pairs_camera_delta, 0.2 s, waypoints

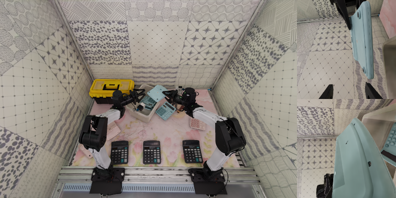R 113 -36 852, -80 -35 49, 14 68 72, 28. L -36 -43 839, 87 -41 27, 2 56 83, 45. Camera 883, 0 -64 -77

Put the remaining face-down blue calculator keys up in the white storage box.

R: position x=-1 y=-11 z=-13 rotation rx=+2.5 ry=-1.3 rz=+0.2 grip=-28 | L: position x=+0 y=+0 z=+0 rotation rx=+0.1 ry=+0.0 rz=+0.0 grip=+1
